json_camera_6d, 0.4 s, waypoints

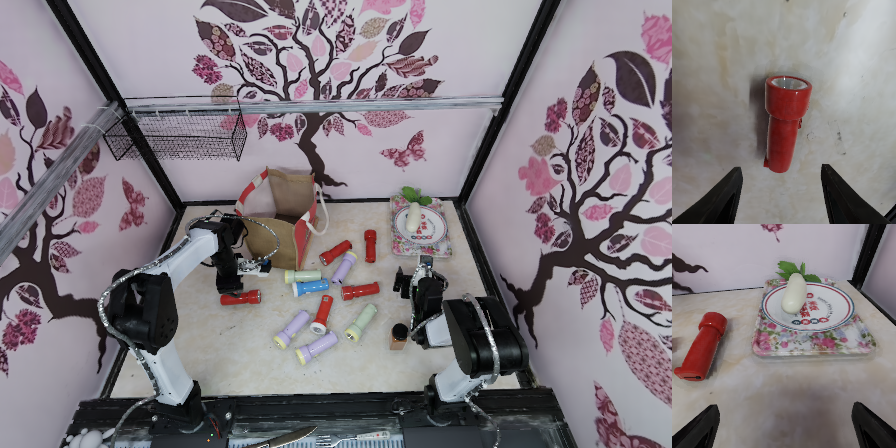R 247 149 946, 7 -51 86, 100 8 -4, 93. L -298 183 915, 1 67 74, 18 73 -66, 60. Camera 913, -1 -64 -77
{"right": {"position": [0.247, 0.149, 0.946], "rotation": [0.046, -0.860, -0.509, 0.996, 0.076, -0.037], "gripper": 0.093}, "left": {"position": [-0.298, 0.183, 0.915], "rotation": [0.983, -0.140, 0.119, 0.183, 0.728, -0.660], "gripper": 0.060}}

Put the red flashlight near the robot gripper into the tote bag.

{"right": {"position": [0.247, 0.149, 0.946], "rotation": [0.046, -0.860, -0.509, 0.996, 0.076, -0.038], "gripper": 0.093}, "left": {"position": [-0.304, 0.201, 0.926], "rotation": [0.998, -0.058, 0.039, 0.070, 0.762, -0.643], "gripper": 0.061}}
